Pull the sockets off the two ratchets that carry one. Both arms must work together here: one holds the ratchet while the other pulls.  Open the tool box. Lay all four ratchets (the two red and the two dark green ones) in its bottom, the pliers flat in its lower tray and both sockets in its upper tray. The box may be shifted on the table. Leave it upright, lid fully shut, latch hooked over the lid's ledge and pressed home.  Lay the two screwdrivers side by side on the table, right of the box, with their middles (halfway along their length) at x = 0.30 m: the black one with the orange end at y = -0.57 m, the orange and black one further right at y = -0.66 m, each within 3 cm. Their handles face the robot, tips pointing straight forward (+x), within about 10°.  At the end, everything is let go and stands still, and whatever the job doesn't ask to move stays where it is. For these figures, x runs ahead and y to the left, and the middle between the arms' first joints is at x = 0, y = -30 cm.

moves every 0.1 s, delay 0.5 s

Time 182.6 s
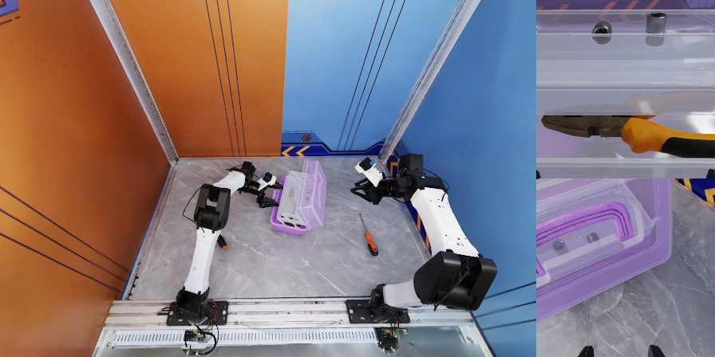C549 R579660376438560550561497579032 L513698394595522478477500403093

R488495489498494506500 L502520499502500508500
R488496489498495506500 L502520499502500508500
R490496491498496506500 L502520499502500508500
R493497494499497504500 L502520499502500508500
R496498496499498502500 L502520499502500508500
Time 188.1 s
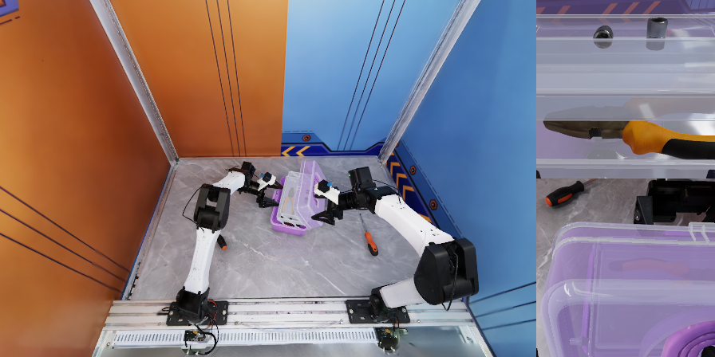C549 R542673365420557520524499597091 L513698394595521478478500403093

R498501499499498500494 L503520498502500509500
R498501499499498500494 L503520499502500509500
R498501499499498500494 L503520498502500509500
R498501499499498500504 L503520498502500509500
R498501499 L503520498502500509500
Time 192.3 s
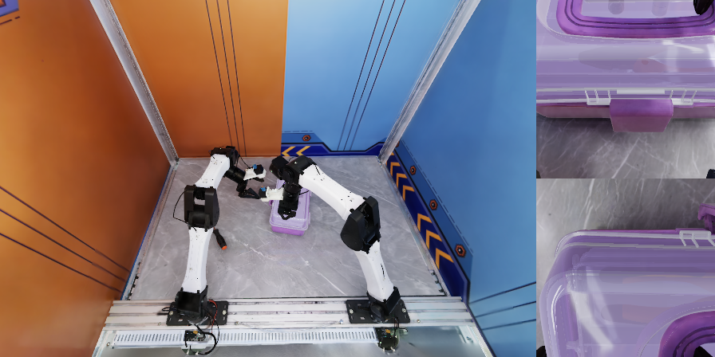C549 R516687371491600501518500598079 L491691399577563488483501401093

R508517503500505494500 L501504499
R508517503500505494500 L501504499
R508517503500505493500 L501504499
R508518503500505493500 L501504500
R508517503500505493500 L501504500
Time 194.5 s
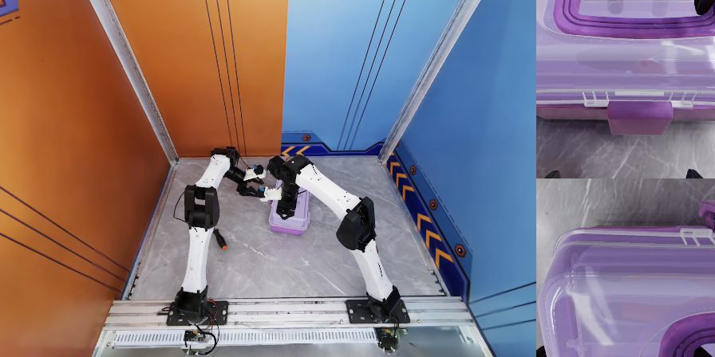C549 R516687371493600501518500598079 L491692399577562487483500401065

R508517503500505493500 L500499500500500500488
R508517503500505493500 L500499500500500500488
R508517503500505493500 L500500500501500500488
R508517503500505493500 L500499500501500500488
R508517503500505493500 L500500500501500500488
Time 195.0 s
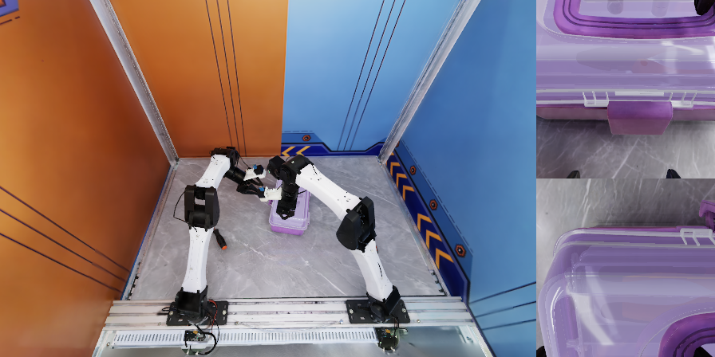C549 R516687371493600501518500598079 L491692399577562487483500401044

R508517503500505493500 L500500500501500500488
R508518503500505493500 L500500500501500500488
R508517503500505493500 L500499500501500500490
R508517503500505493500 L500498500501500500493
R508517503500505493500 L500497500501500500495
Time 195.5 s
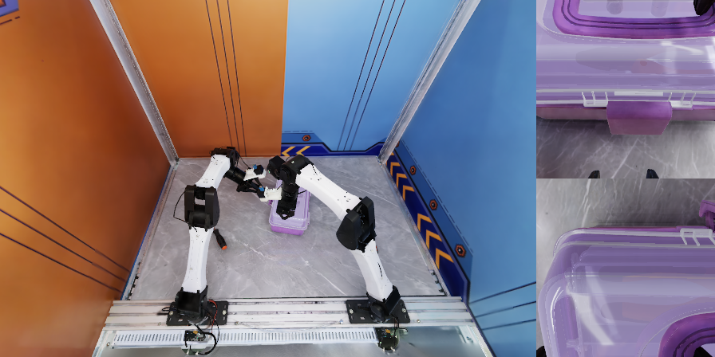C549 R516687371493600501518500598079 L491692399577562487483499401022

R508517503500505493500 L500497500
R508517503500505493500 L500496500
R508517503500505493500 L500496500
R508517503500505493500 L500496500
R508517503500505493500 L500496500
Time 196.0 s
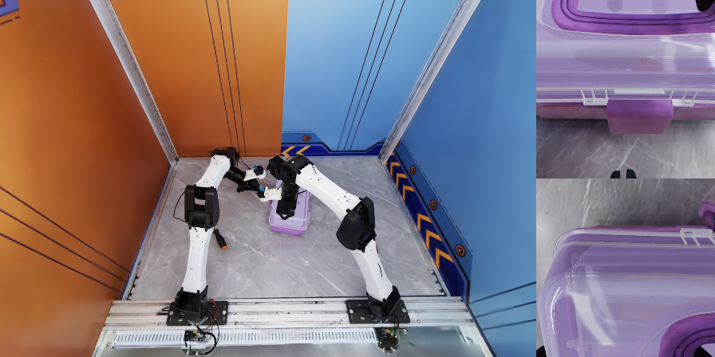C549 R516687371493600501518500598079 L491693399577562487483499401000

R508517503500505493500 L500497500
R508517503500505493500 L501500499
R508517503500505493500 L502504498500499500500
R508517503500505493500 L504511496500497500500
R508518503500505493500 L505515495501496500500
R508517503500505493500 L508514497502495499500
R508517503500505493500 L511511501504495499500
R508517503500505493500 L514507504505496499500
R508517503500505493500 L515503505505498499500
R508517503500505493500 L516500506504499499500
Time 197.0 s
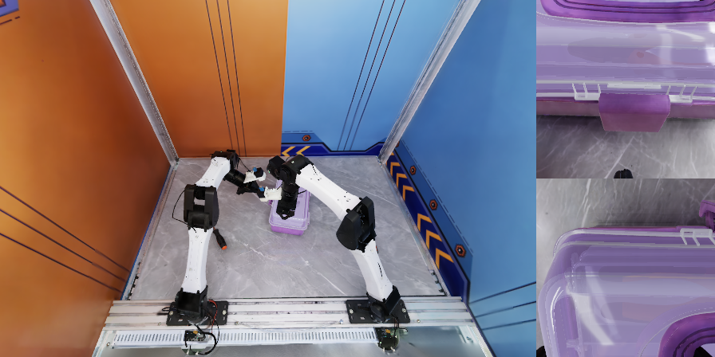C549 R516687371493600501518500598078 L491697396577562486486496401000

R508517503500505493500 L516499504503499499500
R508517503500505493500 L515500502
R508517503500505493500 L515501500
R508517503500505493500 L515501501
R508517503500505493500 L515500501
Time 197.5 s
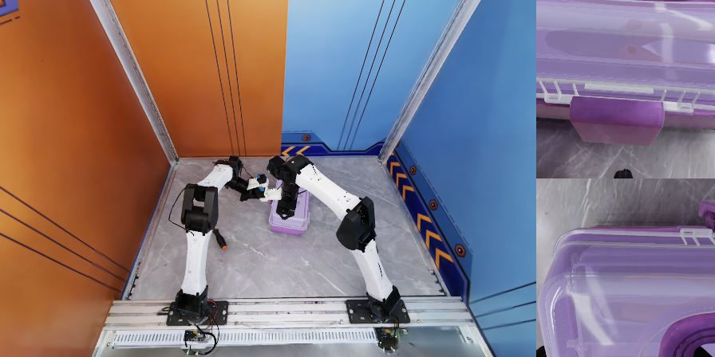C549 R516687371493600501518500598078 L495702395578562490488498401000

R508517503500505493500 L516500501
R508517503500505493500 L519500500
R508517503500504493500 L523501499
R508517503500505493500 L528501497503501500500
R508517503500504493500 L526501497503502499500
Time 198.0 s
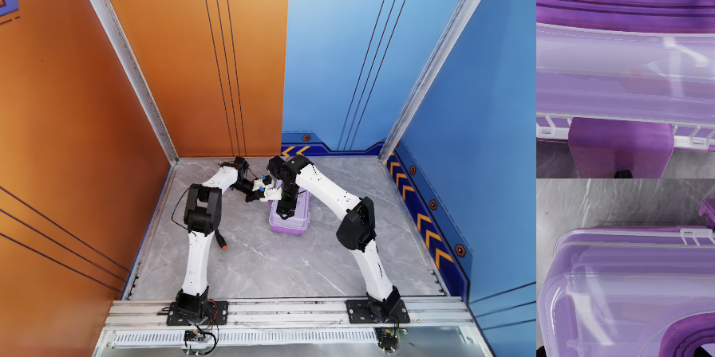C549 R516687371493600501518500598078 L500703394578562490489497401000

R507517503500504494500 L524500497503503499500
R507517503500504494500 L522499496503503498500
R507517503500504494500 L521498496503504498500
R507517503500504494500 L508491498503504498500
R507517503500504494500 L492484501503503498500
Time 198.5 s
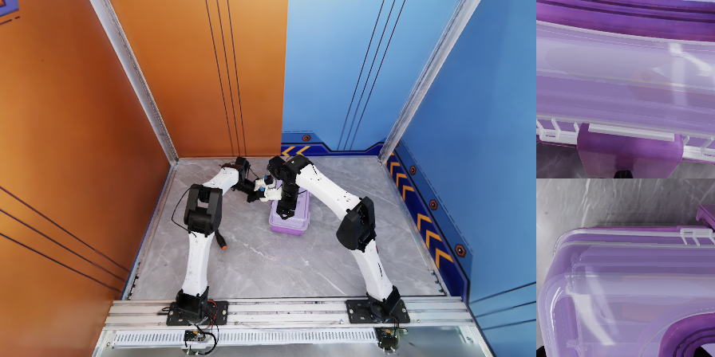C549 R516687371494600501519500598079 L501704395577563492493497400000

R502508502500501497500 L477476503502503498500
R498499501500498501500 L464470507502503498500
R498500502 L458470510503502498500
R498500502 L458476507
R498500502 L471490499498502500500
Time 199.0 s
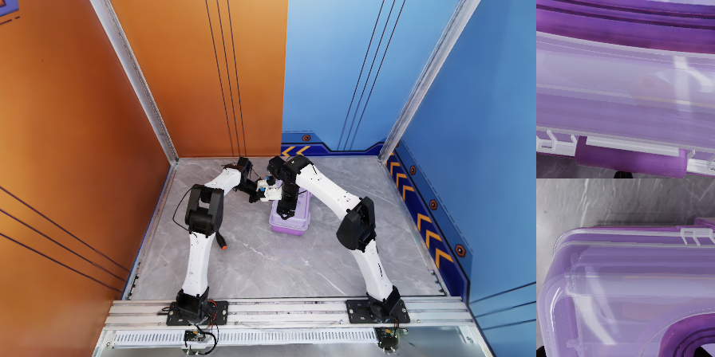C549 R517687371494600502520500598079 L503704394577564492492497400000

R498500502 L482497496497503500500
R498500502 L492505495496503500500
R498500501 L497509497497503500500
L500512498497502500500
L501513500497502500500
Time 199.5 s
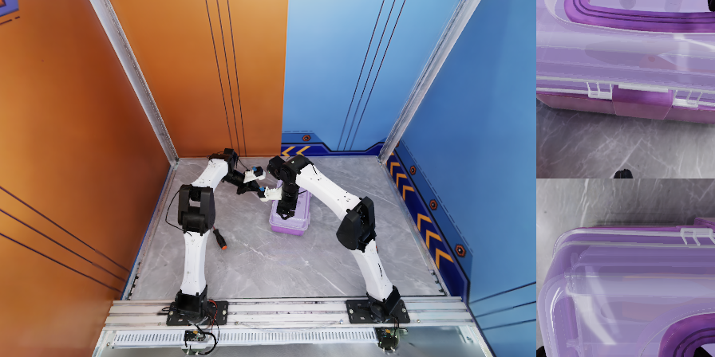C549 R517687371494600501520500598079 L488691399578562496493503400000

L501513501497501500500
L500512502
L500510502
L500505501
hold
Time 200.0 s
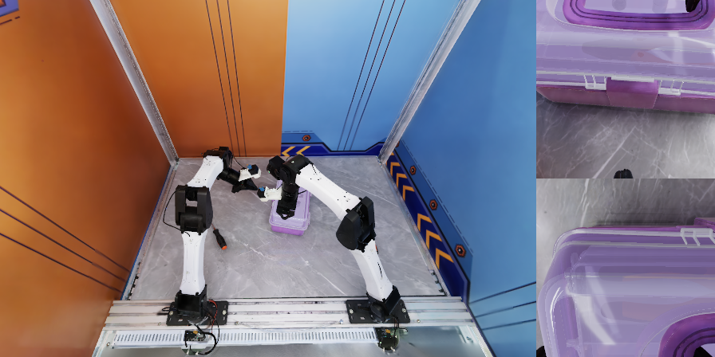C549 R516687371494600501519500598079 L486689397578563494490502401000

L501498500
L500498501
hold
hold
hold
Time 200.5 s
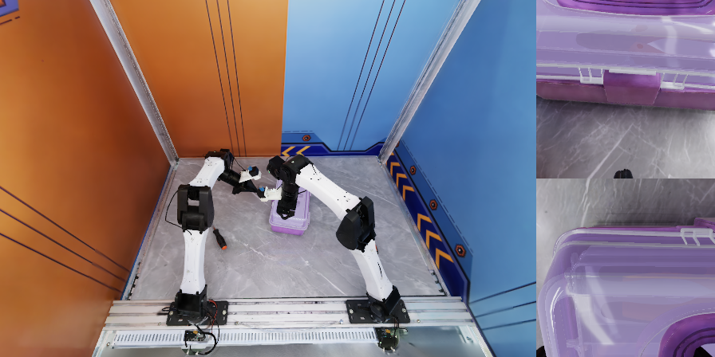C549 R516687371494600501518500598079 L486693397578562491489499401000

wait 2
R500500500500500500516 L497499499500498500540
R500500500500500500516 L493497499500495500540
R501500501500501499511 L485492498499489500540
R503500503502503498500 L476484498499483501540
R502487503505503501500 L463467501502473502540
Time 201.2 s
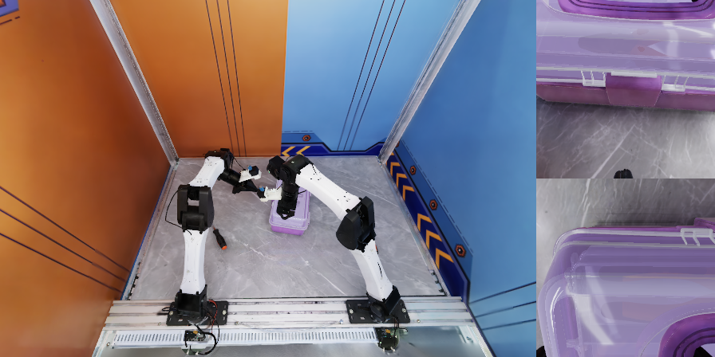C549 R516687371494600501518500598079 L486692398578562492489500401000

R502476504507503503500 L454458504503466503528
R501465504510503506500 L445458503503459504512
R501455504513503508500 L438462504502454505500
R495448501513505510500 L433471500500450506500
R492448496512507509500 L430475498499448506500
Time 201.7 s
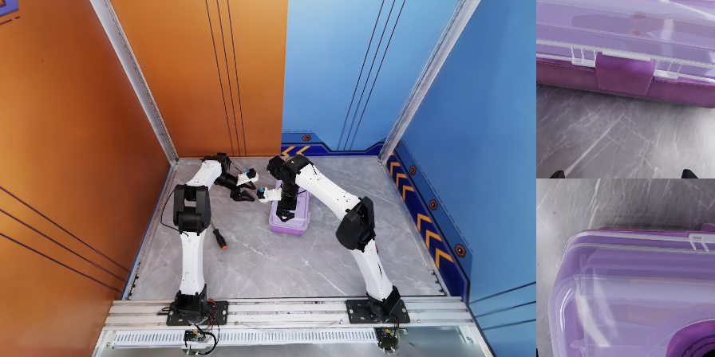C549 R516687370492600499515502599093 L481693394578562497502493400081

R485463491508513508500 L427478495499446506500
R480477487505518506500 L425480493499446506500
R474487485504522505500 L422481491499445506500
R470493485504525505500 L421482490499445507500
R467498485507528507500 L420482488499444507500
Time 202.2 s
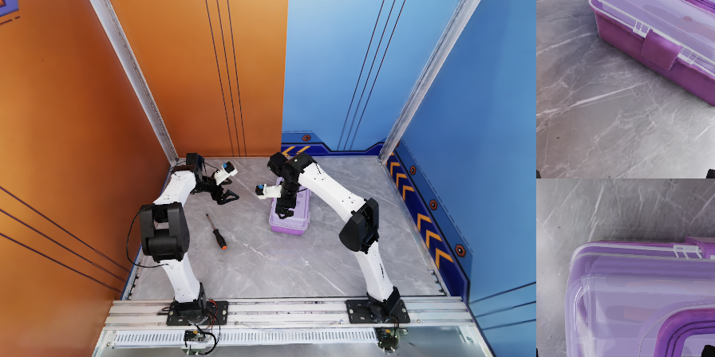C549 R512679370483598506514496599093 L459680389567566534552491415092

R466503488510530510500 L419482485499444507500
R458504488514534515500 L421483484499446507500
R446496490519537521500 L423484482499448507500
R436489493523540526500 L437488484499457506500
R431487494524542529500 L449488486500465505500
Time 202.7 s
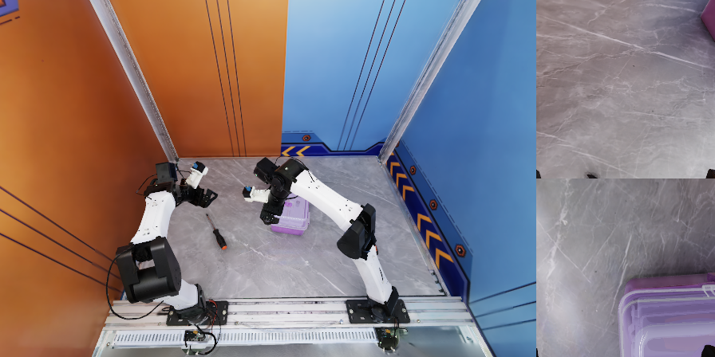C549 R497679359478597508528499596093 L434673381533572561592491461092

R438486500523542528500 L465486492503476506500
R444488506521541527500 L475484496505484506500
R459493514517536522500 L482482499506489506500
R471492519514532518500 L484482500506491506500
R482482524513526515500 L485483501506492506500
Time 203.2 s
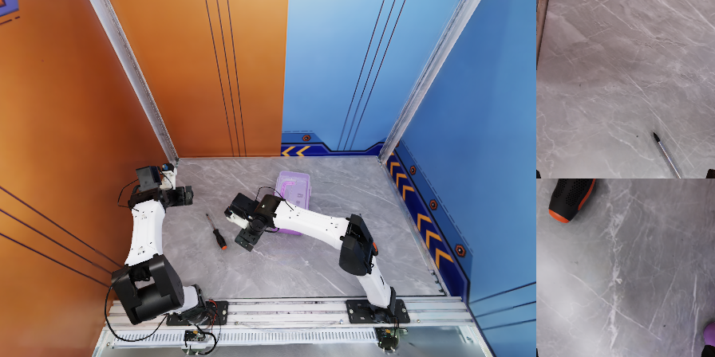C549 R476692342470592525554495584093 L412671375497577563599495512092

R487473525512522514500 L486482501506493506500
R494472524511517512500 L488483502506494506500
R498475523509514509500 L490487504505496505500
R501478520509512507500 L493491505504498503500
R501479519508511506500 L496496504
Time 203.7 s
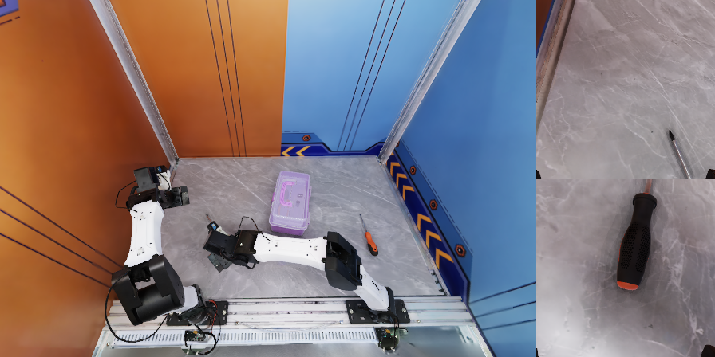C549 R459698335465583544575496566093 L409671374491578562598495521092

R501480519508511506500 L499497503
R501480518508510506500 L500499502
R501482517507509505500
R502485514506507504500
R502487510505505503500
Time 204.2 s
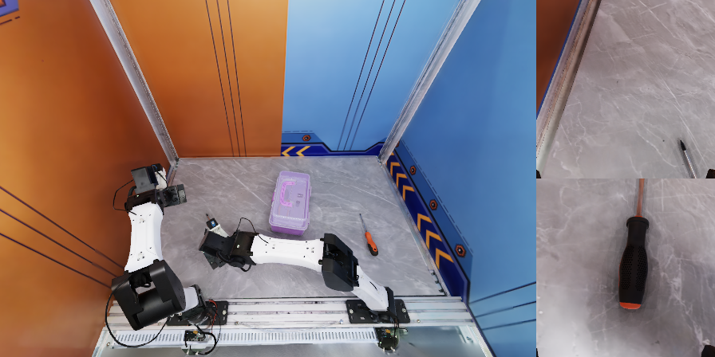C549 R457696336464580549579498561093 L406668374484575564597499526092

R502492506504503501500
R502494504
R502496501
R501496500
R500497499
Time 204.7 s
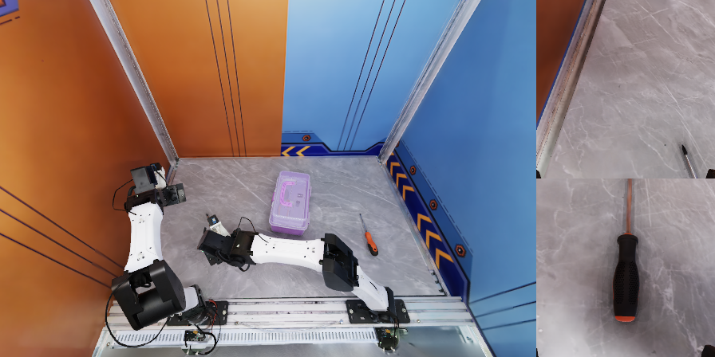C549 R457692340464575555584499555093 L406667374483574565597499526092

R500497499
R500497499
R500497499
R500497499
R500497499
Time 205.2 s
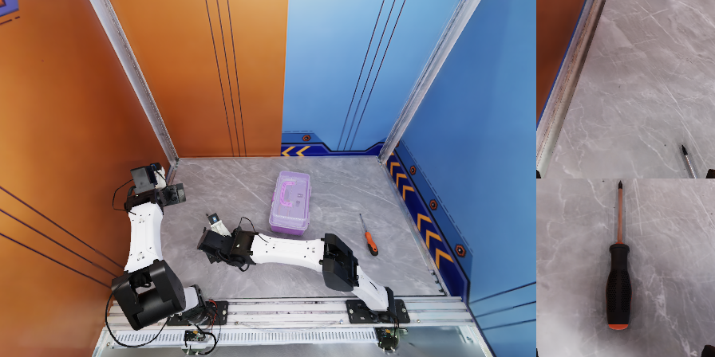C549 R457691341465574558585498553093 L406667374483574565597499526092

R501498499
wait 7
R500502499
R500503499
R500503499
R500503500499499500460
R500503500499499500460
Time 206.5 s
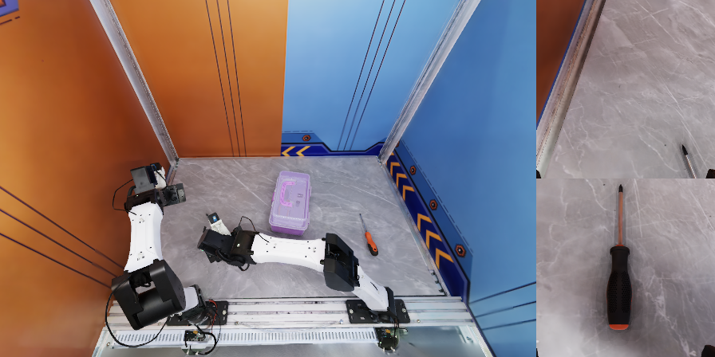C549 R457690341465573558585499553093 L406667374483574565597499526092

R500503500500499500468
R501502501500500500488
R500501501500500500493
R499499501
R499499501
R499499501
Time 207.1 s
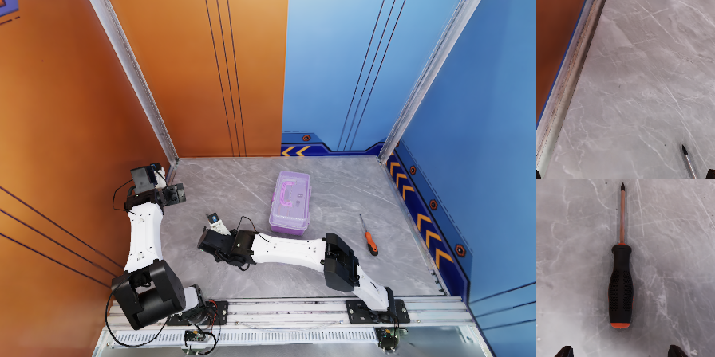C549 R457690340464574557584499554049 L406667374483574565597499526092

R495504508
R491510515
R483519526
R475529535
R473542535
R477549530499500496500
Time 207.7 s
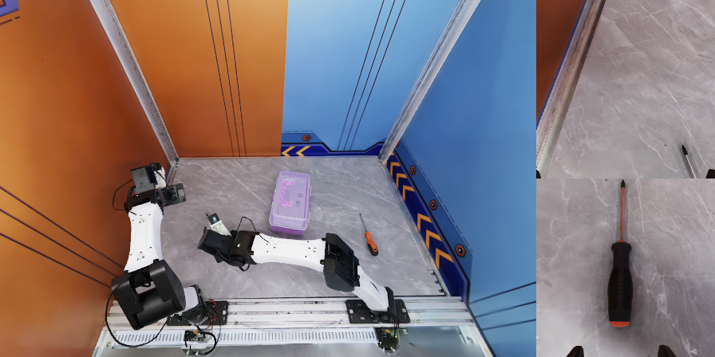C549 R457691340464574557584499555043 L406667374483574565597499526092

R483544521499499496500
R486536515499499496500
R490533509499499496500
R492535508499499496500
R498545504498499495500
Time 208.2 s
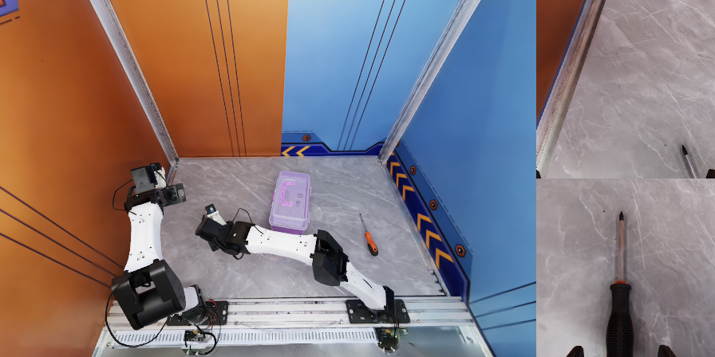C549 R450695353463572558585501553043 L406667374483574565597499526092

R500551502498499495500
R499551501499500496500
R499550500499500497500
R498541501
R499534500
